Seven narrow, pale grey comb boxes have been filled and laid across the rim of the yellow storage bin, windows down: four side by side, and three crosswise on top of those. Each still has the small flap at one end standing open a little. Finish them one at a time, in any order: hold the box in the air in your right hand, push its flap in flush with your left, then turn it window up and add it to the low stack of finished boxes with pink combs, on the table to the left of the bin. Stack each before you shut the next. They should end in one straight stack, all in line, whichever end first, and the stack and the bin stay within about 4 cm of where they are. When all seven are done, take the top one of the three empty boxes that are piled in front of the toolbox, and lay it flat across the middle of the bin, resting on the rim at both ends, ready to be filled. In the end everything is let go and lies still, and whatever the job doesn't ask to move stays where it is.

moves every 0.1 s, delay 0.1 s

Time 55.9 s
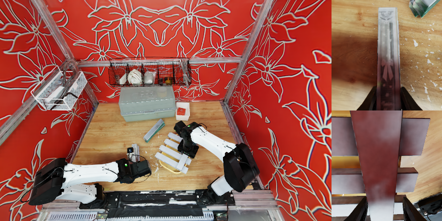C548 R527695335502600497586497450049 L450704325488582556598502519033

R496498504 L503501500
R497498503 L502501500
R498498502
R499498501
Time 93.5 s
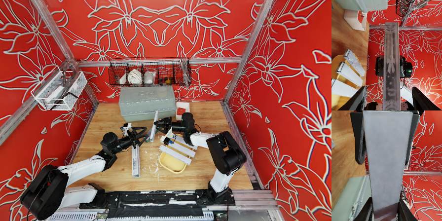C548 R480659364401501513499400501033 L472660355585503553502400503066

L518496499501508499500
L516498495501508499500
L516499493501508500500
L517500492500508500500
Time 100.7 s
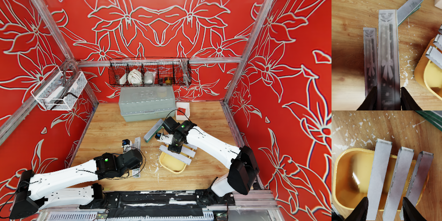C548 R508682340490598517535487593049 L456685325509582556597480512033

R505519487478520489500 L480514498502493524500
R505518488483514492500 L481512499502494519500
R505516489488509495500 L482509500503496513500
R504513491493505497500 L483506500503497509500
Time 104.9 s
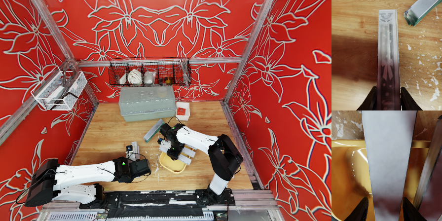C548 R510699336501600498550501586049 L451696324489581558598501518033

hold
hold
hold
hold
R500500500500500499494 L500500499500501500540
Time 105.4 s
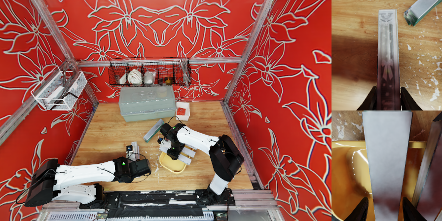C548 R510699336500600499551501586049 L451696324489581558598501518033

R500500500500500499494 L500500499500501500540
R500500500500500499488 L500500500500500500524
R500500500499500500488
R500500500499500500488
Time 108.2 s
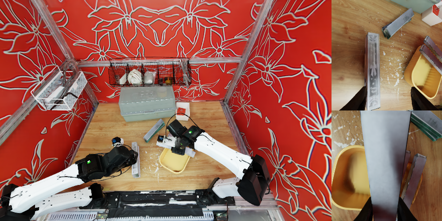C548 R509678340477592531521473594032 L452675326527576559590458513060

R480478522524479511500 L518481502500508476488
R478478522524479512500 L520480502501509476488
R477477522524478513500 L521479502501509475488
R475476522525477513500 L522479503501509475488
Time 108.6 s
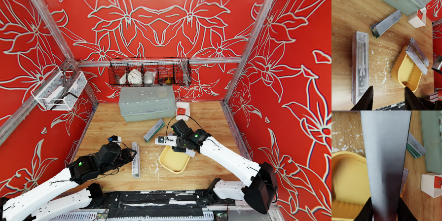C548 R506674344464583543507457590032 L453670327543569558580441511041

R474475522525477514500 L522477503502509474488
R472474521526477514500 L523476503503509474488
R472473521526477514500 L522475502503509473488
R471472520527476515500 L523474502503509472490
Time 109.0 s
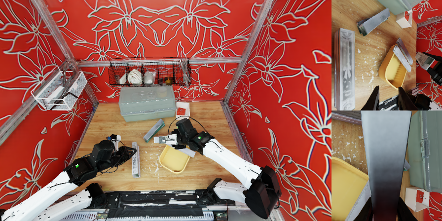C548 R502671351447569549495440580032 L457667329560558556565424509021

R471472520527476515500 L522474503503509471495
R471473518527476515500 L522473503504509471500
R471475517527476514500 L521472502505508471500
R472477515527476514500 L520471501505508471500
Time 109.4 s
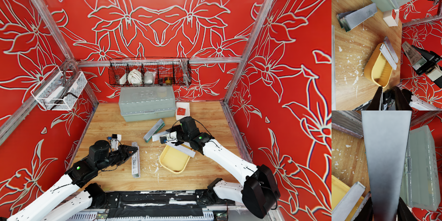C548 R497667356432555549489427567032 L460665330571545554549413508016

R473476514527476514500 L518470501505508470500
R473476512528476515500 L517469502506508470500
R474476509528476515500 L516469501507508470500
R475477506529476515500 L515468500508508470500
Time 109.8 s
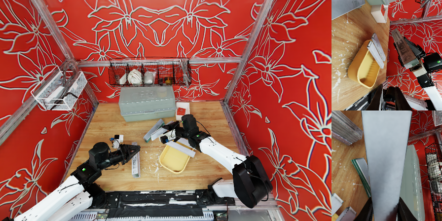C548 R491665362417537542486413548032 L464664332582525551525404507016

R477477504528477514500 L513469500507508471500
R483478501524482512500 L510469499508507477500
R486479498522484511500 L510468498509506483500
R487480497521485510500 L511469497509505488500
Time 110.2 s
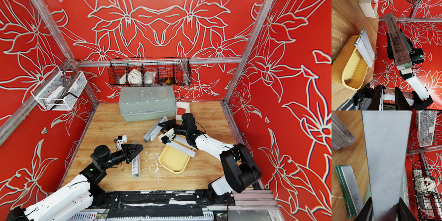C548 R486663365408521533489405530032 L467663334586511549508401508016

R488484498520486509500 L511474497508504491500
R490487498516489507500 L509480497507503493500
R491485498517489508500 L509481498507502494500
R490483498519488509500 L509481500506502494500
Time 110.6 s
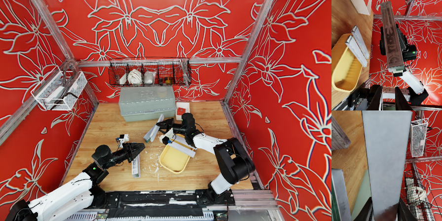C548 R483663365404514526491403521032 L469661334588508548505400506016

R489484499520486510500 L510481501506502495500
R491484499517489508500 L507481501506502495500
R495481497515492507500 L505477499507502494500
R497481496512495505500 L503474498508502494500
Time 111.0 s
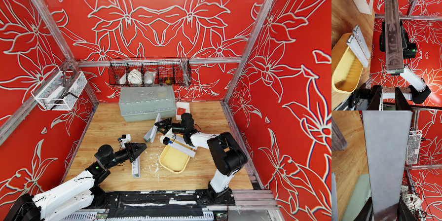C548 R481663366402507517495401511032 L471663335588509547506400508016

R498484497510497504500 L503475498508502494500
R499487499508498503500 L503476498507502494500
R499488499507499503500 L503476498507502494500
R499490499506499503500 L503479498506502495500
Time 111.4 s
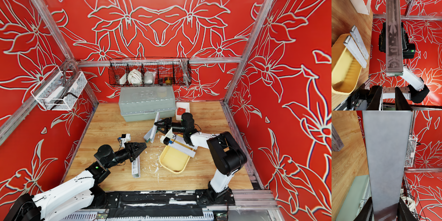C548 R480661365401504515497400506032 L471661335588506547504400505016

R499494500504499502500 L502485497504501496500
R499497500 L501493498502501498500
L500498498
R500502501
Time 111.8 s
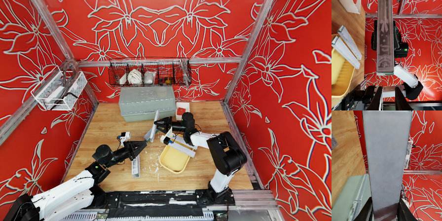C548 R480658365401501514499400501032 L472656334588500547500400500016

R500503501 L500502500
R500503501 L500502500
R500503501 L500502500
R500502500 L500502500
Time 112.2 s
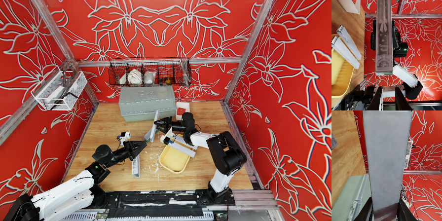C548 R480658365401501514499400501032 L472656334588500547500400500016

L500502500
L500502500
L500502500
L500502500
L500502500
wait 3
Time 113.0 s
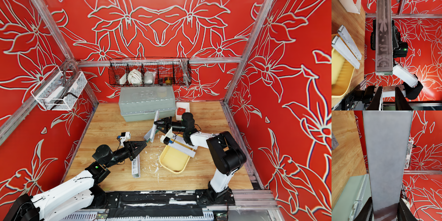C548 R480659365401501514499400502032 L472656334588501547500400501016

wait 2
L503500501
L506500502
L508500503
L509498504
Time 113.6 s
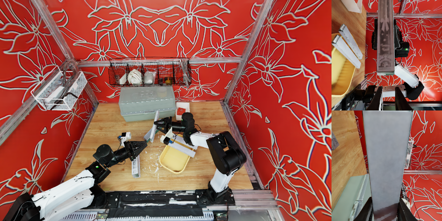C548 R480659365401501514499400502032 L473658334589503545502400503016

L508495505502499499500
L508493506503498498500
L508493506503498498500
L509494506503497498500
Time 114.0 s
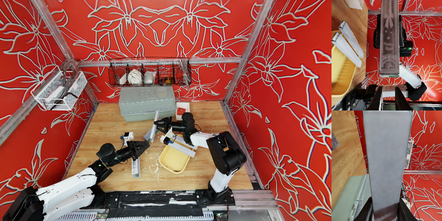C548 R480659365401501514499400502032 L476658335590504544503400503016

L506493505503497498500
L506492506503497498500
L505492508503497498500
L505493508503498498500
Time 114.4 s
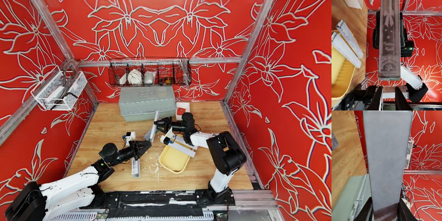C548 R480659365401501514499400502032 L478658335589504545502400503016

L504495509503498498500
L503494509503498498500
L502493508503498498500
L500493509503498498500
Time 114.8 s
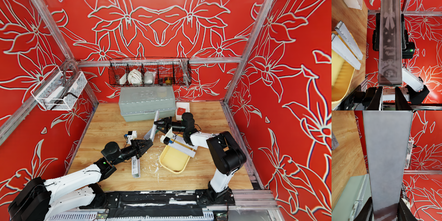C548 R480659365401501514499400502032 L480659337589504545503400503016

L499493510503498498500
L498495510502498498500
L497495512502498498500
L496495512502498498500
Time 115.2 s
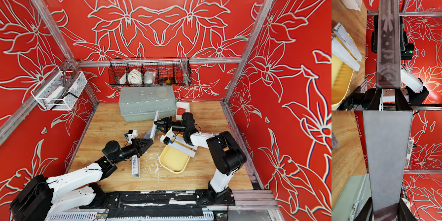C548 R480659365401501514499400502032 L480658338589503545502400503016

L495495513502498498500
L494495514502497498500
R500500498 L494495515502497499500
R499500497 L494495516502496499500
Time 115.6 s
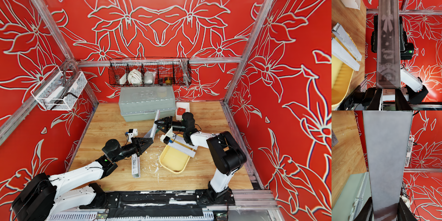C548 R481659366401501516499400502032 L480658340591503542502400502016

R499500496 L493495518502495499500
R498500496 L500500500500500500500
R498500495
R498500495
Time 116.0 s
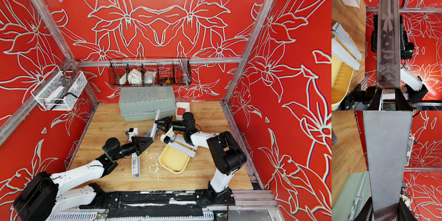C548 R481659366401501517499400502032 L480658340592503540502400503016

R498500496 L498500503
R498500497 L498500504
R499500498 L498500504
R499500498 L498500504
R499500498 L496500495
R499500498 L493500485
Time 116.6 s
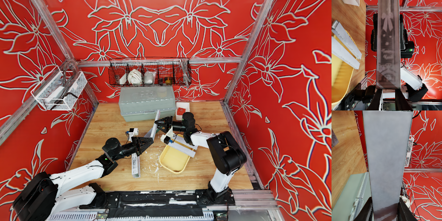C548 R481659366401501516499400502032 L480658339592503540502400503016

L483501487500497500540
R501500503 L474506494499498501540
R503500508501505500500 L479514511497500502532
R504500509500506500500 L485519524496501503512
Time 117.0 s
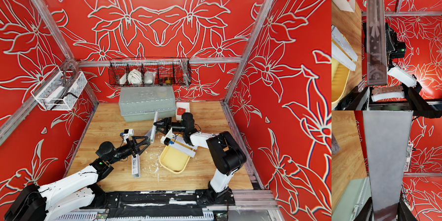C548 R480659363401501510499400502032 L474654338589498546499400498058

R504500509500505500500 L500517528496504503506
R503500508500504500500 L508507526499506501500
R502500506500503500500 L511492521503507498500
R501500504 L513485515506506497500
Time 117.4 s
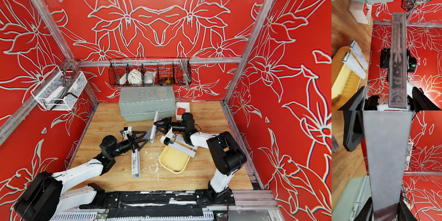C548 R480659364401501512499400502032 L472662349587507550504400507066

R501500503 L515489509505505497500
R501500502 L515492506503505498500
L514495505502504498500
L512495501502504499500
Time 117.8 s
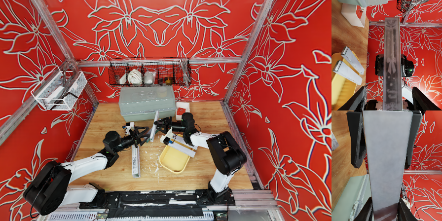C548 R480659364401501514499400502032 L474660355587504549502400504066

L511496499502503499500
L512497498502503499500
L513498499501503499500
L514499500501503499500
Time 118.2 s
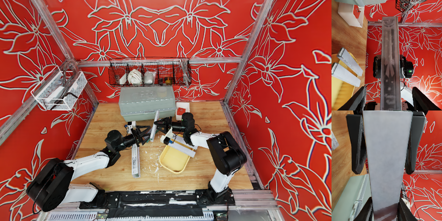C548 R480659365401501514499400502032 L477659355587503549502400503066

L513498500501503499500
L510497499501503499500
L507497498501503499500
L505498497501503499500
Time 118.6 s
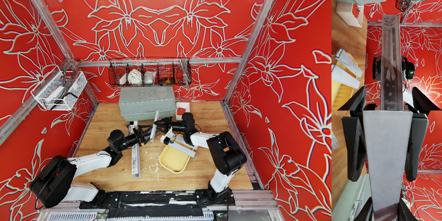C548 R480659365401501514499400502033 L479659356587503550501400503066

L506498496501504500500
L506499496501504500500
L506499496501504500500
L505500496500504500500
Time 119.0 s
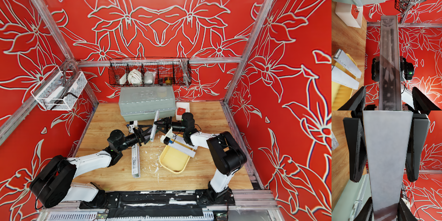C548 R480659365401501514499400502033 L479659357586502550501400502066

L504500497500503500500
L503499497
L502499497
L501500498
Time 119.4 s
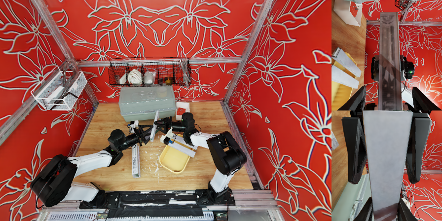C548 R480659365401501514499400502033 L480659356587502549501400502066

hold
hold
hold
hold
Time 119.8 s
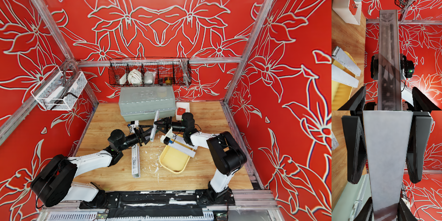C548 R480659365401501514499400502033 L480659356588502548501400502066

L500501500500500500494
L500501500500500500494
L500501500500500500488
L500501500500500500488
L499501500500500500488
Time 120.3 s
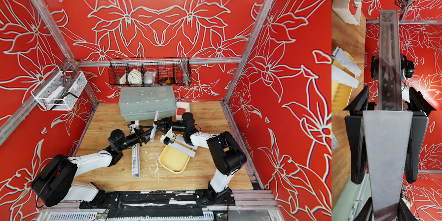C548 R480659365401501514499400502033 L480659356588501548501400502051

L499501500500500500488
L499501500500500500488
L499501500500500500488
L499502500499500500488
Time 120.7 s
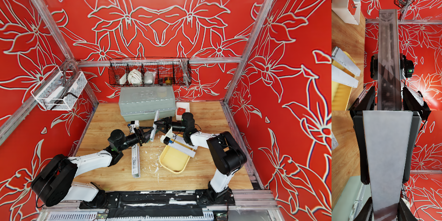C548 R480659365401501514499400502033 L480658356588501547500400501034

L499502500499500500488
L499502500499500501488
L499502500499500501494
L500502500499500500494
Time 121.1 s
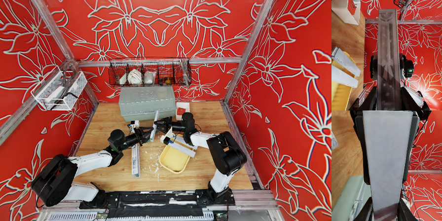C548 R480659365401501514499400502033 L480658356588501547500400501032

R500501500500500500517 L500502499499500500494
R500501500500500500517 L500502499499500500504
R500501500500500500512
hold
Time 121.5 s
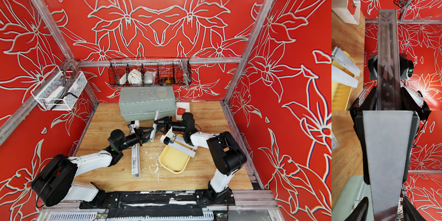C548 R480659365401501514499400502048 L480658356588501547500400501032

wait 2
R507501499494506497500 L495502500500499506500
R514502498489511494500 L490503500500498512500
R520502496484515492500 L486501498501497517500
R524503495482518491500 L483498499502496519500
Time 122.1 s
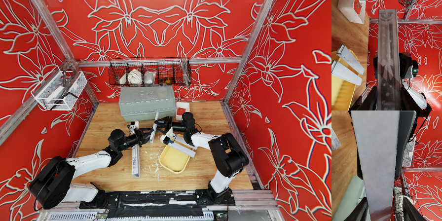C548 R482659364402505518497400508049 L480660354588507547506400503033

R525508496479519490500 L482504499501496521500
R525518495475520488500 L482509498500496522500
R525524494473520488500 L480511496500495523500
R525526492472521488500 L479509494501495523500
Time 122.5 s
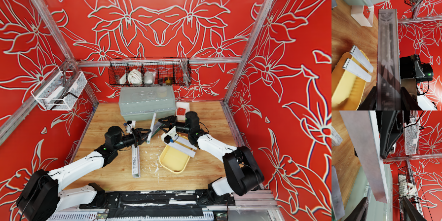C548 R489656363408517535491403524049 L475661352584524548525403504033

R524526491473521488500 L479508492502495523500
R524524490473521488500 L480507491502495522500
R522521488474520489500 L480508489502496523500
R522516488475519489500 L481508486502496523500
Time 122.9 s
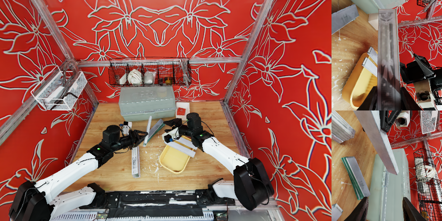C548 R495661362418534546488412545049 L470663349577538551541409505033

R521514487476520490500 L480508485502496523500
R521515486477520490500 L480507484502496523500
R521517485477520490500 L479508485502496523500
R522517485477520490500 L479507485503496522500
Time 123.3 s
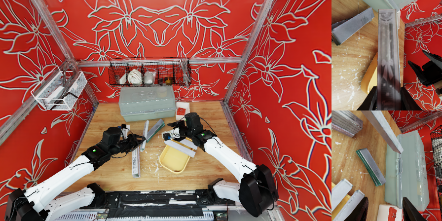C548 R501664360431552550490424564049 L466666344567553552558419507033

R521515485477520490500 L478508484503495522500
R520515484478520490500 L478507484503495522500
R519517484477520490500 L478506485503495523500
R519521484477520489500 L477506487504494523500
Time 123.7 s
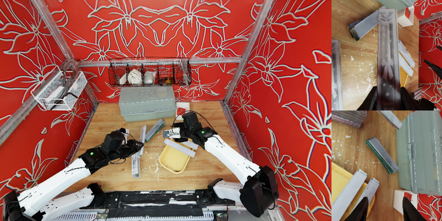C548 R506666357446568550496439579049 L462671337555565553573432508033

R519522484476521489500 L477507488504494523500
R518521483477521489500 L476507488504494522500
R517520483477521489500 L477506489504493522500
R516520482478520489500 L478506490503492522500
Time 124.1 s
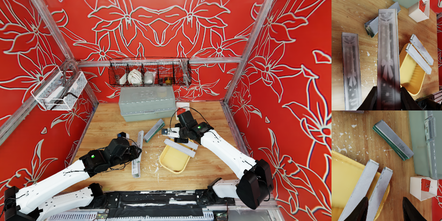C548 R510671355462582543507456590049 L459675331540574554585448508033

R516520482478520489500 L479507492503492522500
R515520482478520489500 L478508493503491522500
R514519483478520489500 L478508494504492522500
R512519483478520489500 L479507495504492521500
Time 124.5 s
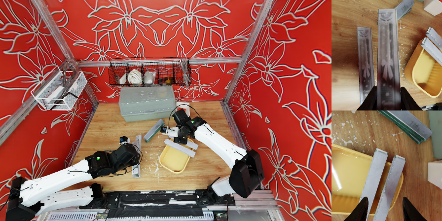C548 R513678353480594529523476594049 L456681326521582554595469510033

R511519483478520489500 L481506498505492521500
R511518482478519489500 L482506499505492521500
R510518483478519489500 L484505500505493521500
R509518483478519489500 L485505502505493521500
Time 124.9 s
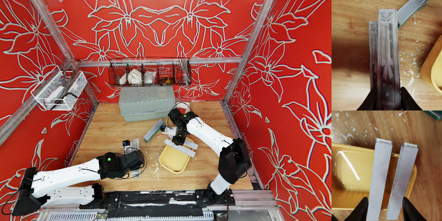C548 R514683352492599514537490592049 L454685324505584554598486513033

R508518485484514491500 L486503504505494516500
R507516485489509494500 L488501505505496510500
R507512485493505497500 L489499504505497506500
R507512486495503498500 L490499504505498505500
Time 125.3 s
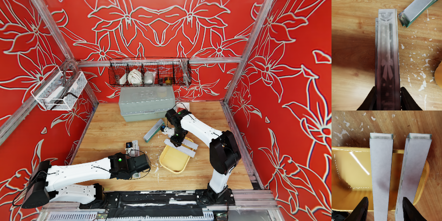C548 R514688352499600503548497588049 L453689324493584554599497517033

R506512487495502498500 L490500503504499505500
R504511488496501498500 L490502503504499505500
R503510490497501499500 L491502503504499505500
R503513490496500499500 L491502503504499505500
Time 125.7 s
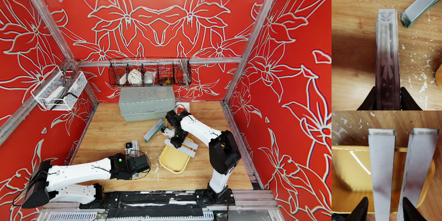C548 R515691351500600502549498587049 L453690324493583555598497518033

R504511490496500499500 L491501503504499505500
R503508490496500499500 L491500503504499505500
R503507489496500498500 L491499503504500505500
R504506489496500498500 L491498503504500505500
